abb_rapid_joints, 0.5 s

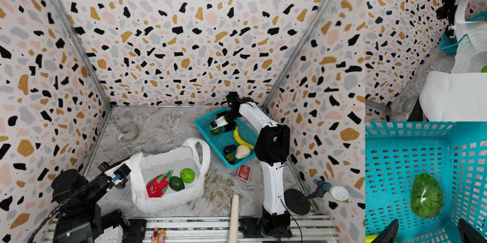R joints 9 136 122 -63 -11 -104, 503 -192 80, 18 22 -96, 88 39 26, 78. L joints 24 19 39 -38 56 52, 184 235 302, 82 -54 -17, -53 -61 -59, 7. Camera -54 60 794, 64 -2 -77, -1 -100 1
T_ROB_R: MoveAbsJ [9.1,135.8,122.1,-63.5,-11.2,-104.4], vmax, fine, tool0;
T_ROB_R: g_MoveTo 78.5;
T_ROB_L: MoveAbsJ [23.8,19.4,38.5,-37.7,55.6,51.9], vmax, fine, tool0;
T_ROB_L: g_MoveTo 6.7;

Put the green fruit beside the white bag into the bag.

T_ROB_R: MoveAbsJ [10.1,141.5,123.8,-61.6,-10.9,-104.3], vmax, fine, tool0;
T_ROB_R: g_MoveTo 79.4;
T_ROB_L: g_MoveTo 0.0;
